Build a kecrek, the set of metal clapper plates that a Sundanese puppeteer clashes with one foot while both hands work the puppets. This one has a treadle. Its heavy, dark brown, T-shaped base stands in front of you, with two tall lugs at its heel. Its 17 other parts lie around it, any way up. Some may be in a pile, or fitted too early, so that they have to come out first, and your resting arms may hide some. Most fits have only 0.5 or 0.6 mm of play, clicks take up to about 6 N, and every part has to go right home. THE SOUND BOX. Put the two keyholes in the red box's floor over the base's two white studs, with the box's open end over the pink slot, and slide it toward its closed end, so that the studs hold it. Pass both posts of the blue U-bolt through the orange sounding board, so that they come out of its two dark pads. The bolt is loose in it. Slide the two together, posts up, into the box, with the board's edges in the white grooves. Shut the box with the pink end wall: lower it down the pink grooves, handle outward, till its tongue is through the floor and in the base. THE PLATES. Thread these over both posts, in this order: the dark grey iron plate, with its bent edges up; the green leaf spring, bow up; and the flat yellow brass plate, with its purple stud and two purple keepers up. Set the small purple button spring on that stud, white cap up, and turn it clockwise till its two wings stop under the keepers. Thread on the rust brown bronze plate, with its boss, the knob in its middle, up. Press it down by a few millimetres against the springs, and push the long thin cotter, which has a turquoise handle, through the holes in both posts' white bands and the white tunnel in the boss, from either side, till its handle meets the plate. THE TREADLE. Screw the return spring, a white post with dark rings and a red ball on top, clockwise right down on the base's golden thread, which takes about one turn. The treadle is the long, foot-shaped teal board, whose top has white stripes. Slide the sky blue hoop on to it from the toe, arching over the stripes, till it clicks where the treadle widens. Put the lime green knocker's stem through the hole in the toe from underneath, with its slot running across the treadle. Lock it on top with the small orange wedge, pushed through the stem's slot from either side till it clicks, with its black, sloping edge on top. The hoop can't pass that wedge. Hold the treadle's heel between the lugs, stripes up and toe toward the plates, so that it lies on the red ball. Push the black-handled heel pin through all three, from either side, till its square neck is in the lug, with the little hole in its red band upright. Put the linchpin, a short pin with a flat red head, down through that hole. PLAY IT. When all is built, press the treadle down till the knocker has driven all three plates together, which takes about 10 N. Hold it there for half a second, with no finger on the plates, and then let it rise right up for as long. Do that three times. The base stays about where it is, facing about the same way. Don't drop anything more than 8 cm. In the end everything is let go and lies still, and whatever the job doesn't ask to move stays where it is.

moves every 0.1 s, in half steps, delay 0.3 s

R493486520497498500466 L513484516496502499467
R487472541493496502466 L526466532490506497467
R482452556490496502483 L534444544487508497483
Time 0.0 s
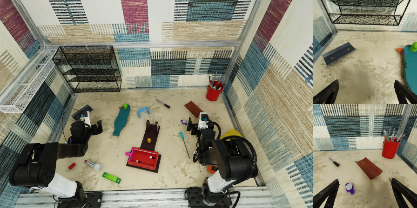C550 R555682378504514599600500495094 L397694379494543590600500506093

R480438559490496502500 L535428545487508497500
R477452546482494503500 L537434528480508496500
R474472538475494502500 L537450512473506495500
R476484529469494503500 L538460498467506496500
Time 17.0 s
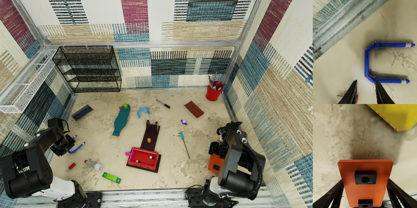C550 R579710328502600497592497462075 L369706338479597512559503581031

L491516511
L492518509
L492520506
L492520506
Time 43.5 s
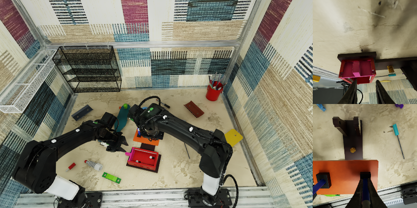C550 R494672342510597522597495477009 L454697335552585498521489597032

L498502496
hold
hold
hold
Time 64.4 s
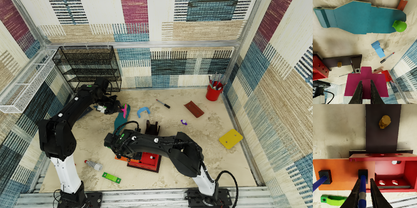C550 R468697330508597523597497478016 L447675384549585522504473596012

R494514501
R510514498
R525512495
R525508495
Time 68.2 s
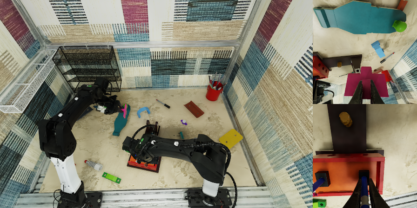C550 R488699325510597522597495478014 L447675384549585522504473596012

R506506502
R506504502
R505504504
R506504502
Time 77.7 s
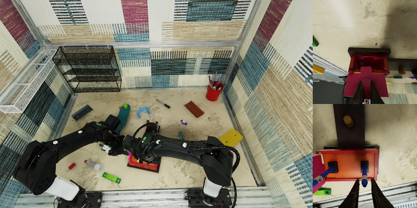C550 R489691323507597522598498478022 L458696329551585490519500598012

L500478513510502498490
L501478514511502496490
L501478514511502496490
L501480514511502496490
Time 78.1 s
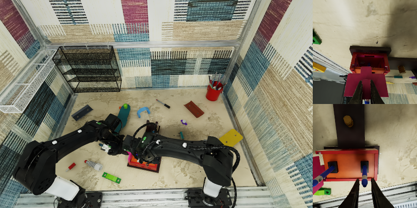C550 R489691323507597522598498478022 L458695329551585489519501598012

L499486510507502498490
L498496506
hold
hold
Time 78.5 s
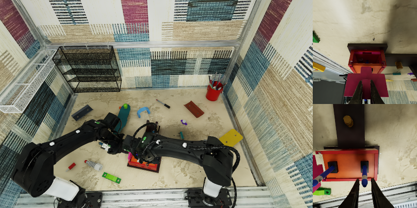C550 R489691322507597522598498478022 L458692330552585492520497598012

hold
hold
L500504497499498502490
L500504497497496503490
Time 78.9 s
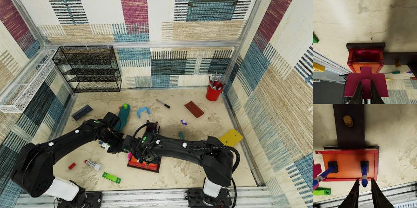C550 R489691322507597522598498478022 L458692331552585492520496598012

L501518496
L504532495
L504534495
L499532494496496505490
L499526494496498505490
L498524490493498505490
L496524492493498505490
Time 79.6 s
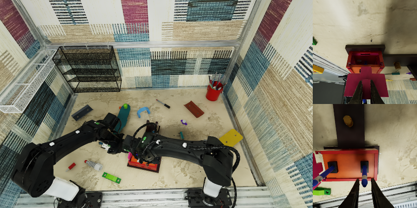C550 R489691322507597522598498478022 L458693331552585494520495598012

L495526493493498505490
L496526492492498506490
L500526487492498506490
L497524487495498506490
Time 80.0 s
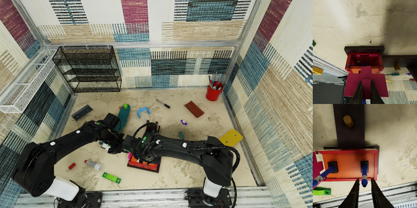C550 R489691322507597522598498478022 L458694331552585494519495598012

L493524489495498506490
L496514492495498503490
L499504494497498500490
L504496495
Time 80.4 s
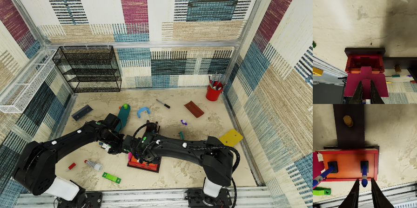C550 R489691322507597522598498478022 L457695331551586493519496598012

L507490495497498497490
L507492495
L508496496
L509500495
L509502495
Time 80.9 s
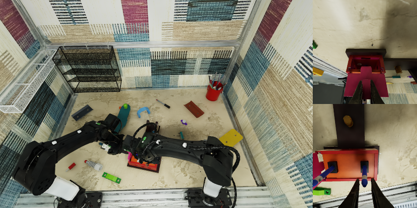C550 R489691322507597522598498478022 L457696331550586493519497598012

L508504496
L508508496
L508512494
L506516492
L505518491
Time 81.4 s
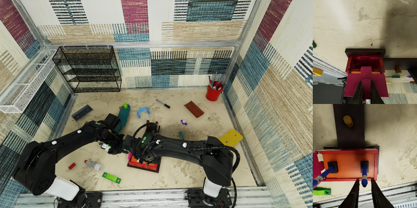C550 R489691322507597522598498478022 L457695331550586493519496598012

L505520491
L505518491
L505518488
L505516488493500499490
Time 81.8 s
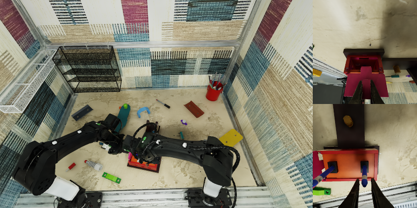C550 R489691322507597522598498478022 L458696332551586494519495598012

L505516488493500499490
L505516488493500499490
L505516488493500499490
L503516487494500501490
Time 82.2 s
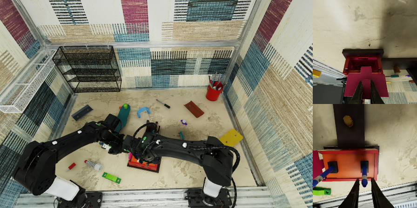C550 R489691322507597522598498478022 L458696332551586495519494598012

L500514487493500502490
L497514487495500503490
L497514487493500505490
L496514489493500505490
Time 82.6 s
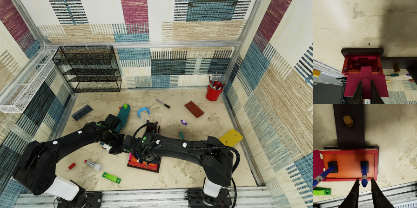C550 R489691322507597522598498478022 L459696332553585495519494598012

L496514489493500505490
L496514489493500505490
L496514489493500505490
L497514487493500505490
L497514487493500505490
L495500491495500503490
L494488492
L492476491496502502490
L492466491
L492466494
L496468502
L501470508505502497490
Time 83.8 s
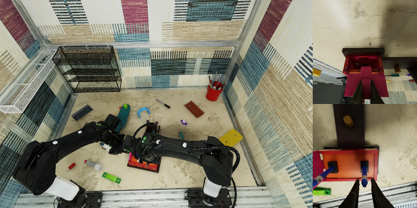C550 R489691322507597522598498478022 L458696331552585494519496598012

L503470513508502496490
L503470515509502495490
L504470517509502495490
L504474514509502495490
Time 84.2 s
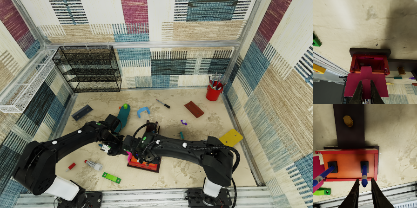C550 R489691322507597522598498478022 L457696329550586490519501598012

L502482507507502495490
L500488503
L500494500
hold
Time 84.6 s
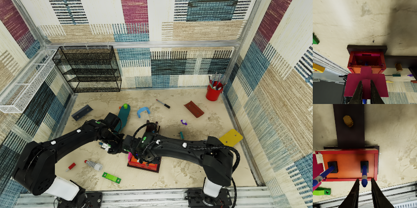C550 R489691322507597522598498478022 L458693330551585492519498598012

hold
hold
hold
hold
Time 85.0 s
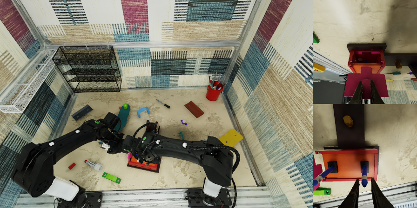C550 R489691322507597522598498478022 L458692330552585492520497598012

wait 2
L500500500500498503490
L500502497499498504490
L503516497
L504532498
L501534498498498506490
L498534493495498506490
L495530491494498508490
L493532486494498508490
L492532491492496509490
L490532497494496510490
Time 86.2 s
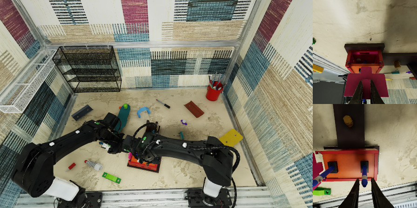C550 R489691322507597522598498478022 L458693331553584494520495598012

L493528496494498510490
L498530493494498510490
L495530491494498510490
L491528492494496510490
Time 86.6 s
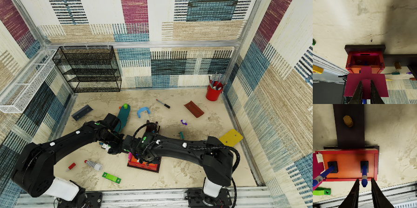C550 R489691322507597522598498478022 L458694331553585494520495598012

L491520495495496509490
L493514496495498506490
L495506496496498505490
L497500497
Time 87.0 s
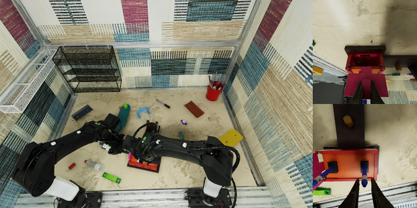C550 R489691322507597522598498478022 L458694331552585493520496598012

L501502496
L501504496
L503510497
L501514496
L500516497
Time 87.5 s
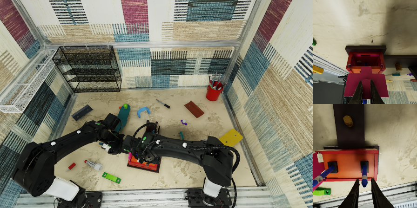C550 R489691322507597522598498478022 L458694331552585493520496598012

L500520497
L501522496
L499526494
L498530493495498503490
L496534492493498505490
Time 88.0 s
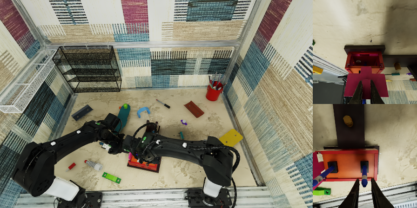C550 R489691322507597522598498478022 L459694331552585494519495598012

L496534489493498505490
L496530489493500505490
L498524490493500505490
L498524490493498505490
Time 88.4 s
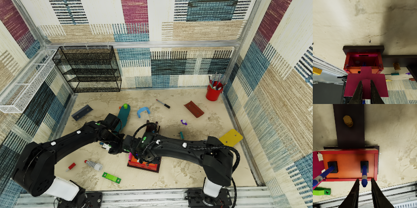C550 R489691322507597522598498478022 L459695331553585495519494598012

L498524490493500505490
L498524490493500505490
L498520490493500505490
L498514493495498503490
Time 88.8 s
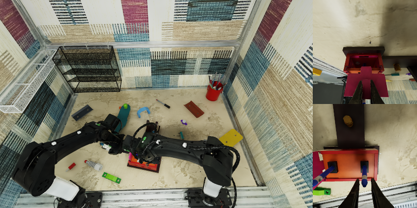C550 R489691322507597522598498478022 L459696331553585495519494598012

L498514493495500503490
L498514493495500503490
L496514492493500505490
L496514492495500503490
L498514493495500503490
L498514493495500503490
L498514493495500503490
L498514493495500503490
L498514493495500503490
L497502495
L495490496
L494478495496500502490
L494466495497502500490
L494468498
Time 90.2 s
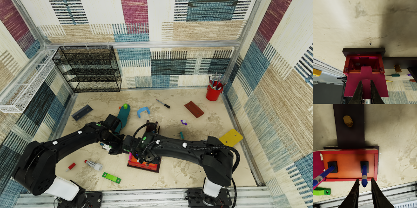C550 R489691322507597522598498478022 L459696331553585494519495598011

L499470502
L502474504
L502476504505502497490
L502476507505502497490
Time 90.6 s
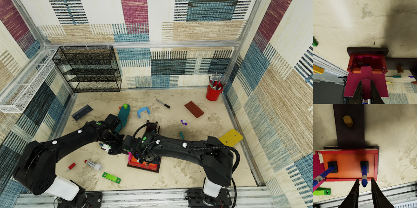C550 R489691322507597522598498478022 L458695330551586491519499598012

L504476508507502495490
L504478508507502495490
L502482504505502497490
L502490501
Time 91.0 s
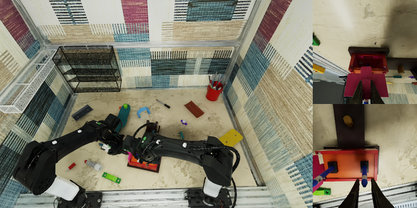C550 R489691322507597522598498478022 L458695330551586491519499598012

hold
hold
hold
L497500500499498502490
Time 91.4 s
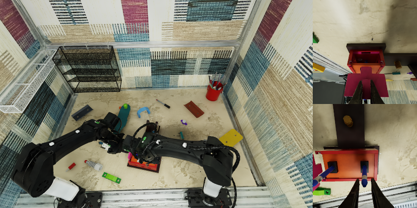C550 R489691322507597522598498478022 L458692330552585492520497598012

L494500501497496503490
L498514499
L503530500
L503530500
L498532496
L495528493495496506490
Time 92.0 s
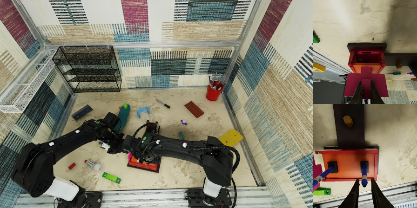C550 R489691322507597522598498478022 L458692330552585492520497598012

L493526489495496506490
L491528495494496508490
L487528500494496508490
L493526499495496509490
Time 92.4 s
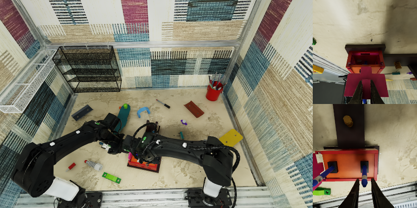C550 R489691322507597522598498478022 L458693331553585493520495598012

L499528494495498509490
L497528495495498509490
L490528497495496509490
L490520497496496507490
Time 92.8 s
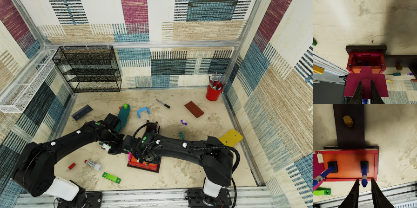C550 R489691322507597522598498478022 L458694330552585493520496598012

L493512499498496506490
L496506499497496503490
L497498500
L498502499
L501504498
L501508498
L501512498
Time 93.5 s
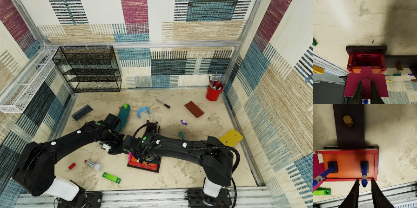C550 R489691322507597522598498478022 L458694330552585492520497598012

L502514501
L500518500
L500522500
L500524497
L497528495
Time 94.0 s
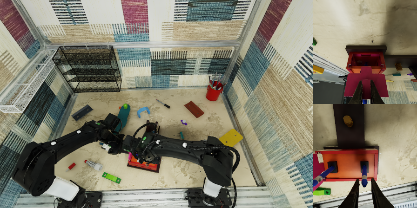C550 R489691322507597522598498478022 L458694330552585493520496598012

L495532493496498505490
L496532492495498503490
L498530493495498503490
L498524496495498503490
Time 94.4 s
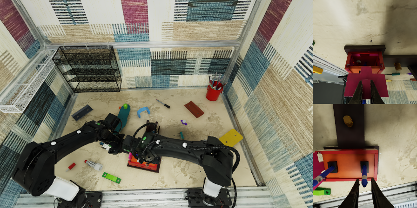C550 R489691322507597522598498478022 L459694331552585493520495598012

L498524493495498503490
L498524493495498503490
L498524493495498503490
L498520493495498503490
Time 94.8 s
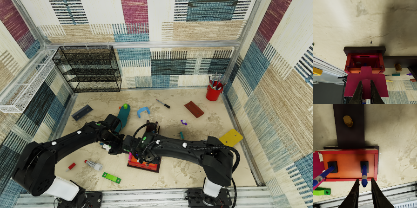C550 R489691322507597522598498478022 L458695331553585494520495598012

L497514495496498505490
L498516493495498503490
L498514493495498503490
L498514493495498503490
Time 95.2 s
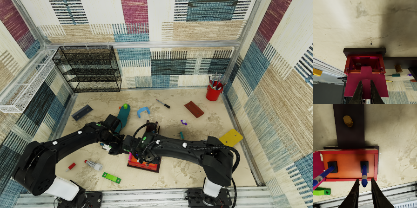C550 R489691322507597522598498478022 L458696331553585494519495598011

L498514493495498503490
L498514493495498503490
L498514493495498503490
L498514493495498503490
L498514493495498503490
L498514493495498503490
L497502495
L495490496
L495480496496500502490
L496468499
L497468500
L502472504
L500480503
L500482503
L501482506
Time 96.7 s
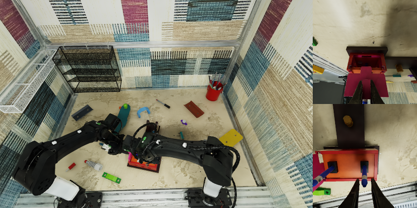C550 R489691322507597522598498478022 L458695330552585492519498598012

L502482507
L502482507505502497490
L502486504505502497490
L502490501
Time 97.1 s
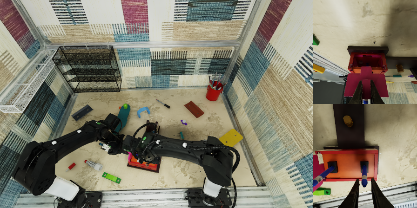C550 R489691322507597522598498478022 L458694330551585491519499598012

L500492500
L502496501
hold
hold
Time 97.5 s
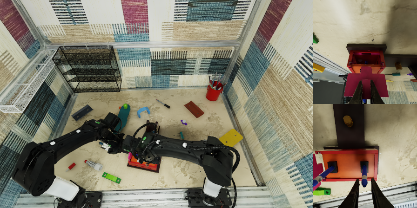C550 R489691322507597522598498478022 L458693330552585492519498598012

hold
L497498500499498502490
L494498501497496503490
L497512500
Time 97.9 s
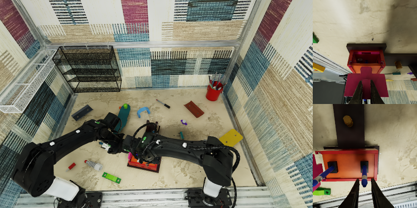C550 R489691322507597522598498478022 L458692330552585492520497598012

L501528498
L500530497
L497532495496498505490
L494528492495496506490
L492526491495496506490
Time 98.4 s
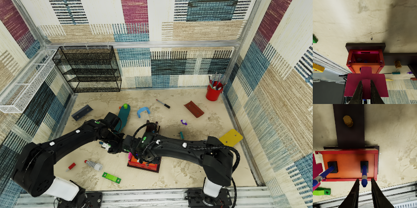C550 R489691322507597522598498478022 L458692331552585492520496598012

L487528494494496508490
L484528500494496508490
L493528499494496508490
L499528494494496508490
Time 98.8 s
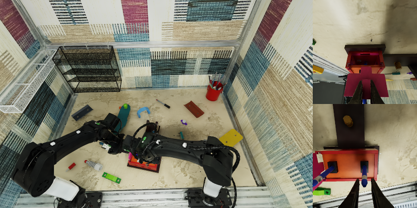C550 R489691322507597522598498478022 L458694331553585493520495598012

L495528493494496508490
L488528495495496509490
L488522495494496508490
L490514497495496506490
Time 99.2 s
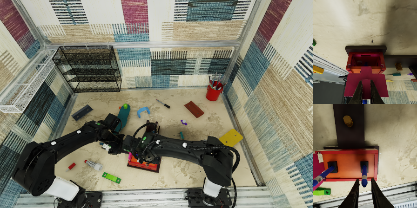C550 R489691322507597522598498478022 L458694330552585493520496598012

L494506498496496505490
L497500497497498503490
L498504496
L500506497
L501508498
L500510500
L500514500
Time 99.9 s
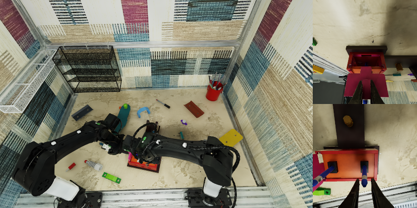C550 R489691322507597522598498478022 L458694330552585492520497598012

L500518500
L498520499
L497524497
L497528495495496503490
L497532495495496503490
L498530496495496503490
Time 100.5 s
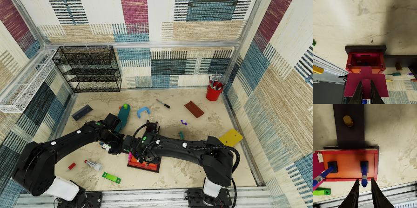C550 R489691322507597522598498478022 L458694331552585493520496598012

L498526496495496503490
L497524495495496503490
L497524495495496503490
L497524495493496505490
L497522495493496505490
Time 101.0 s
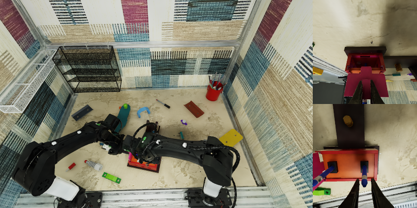C550 R489691322507597522598498478022 L458695331553585493520495598012

L497520495495498503490
L497516495
L498508496
L500502500
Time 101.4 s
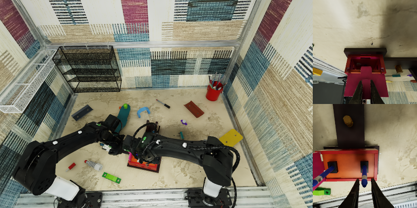C550 R489691322507597522598498478022 L458696331553585493519496598012

hold
hold
L500510500
L499520502
